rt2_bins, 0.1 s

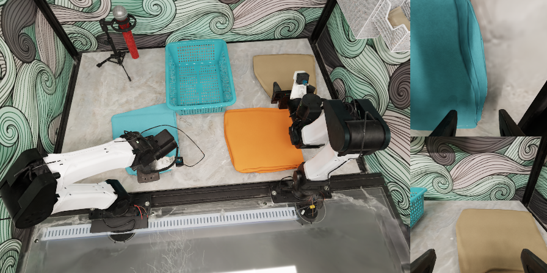R 364 -318 140, 99 -2 -11, -2 -100 1, 90. L 111 207 38, 15 13 -98, -98 -9 -16, 47. Camera -188 28 841, 46 -3 -89, -8 -100 -1

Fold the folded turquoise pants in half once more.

0 128 128 128 128 128 128 0 128 128 126 128 128 128 126
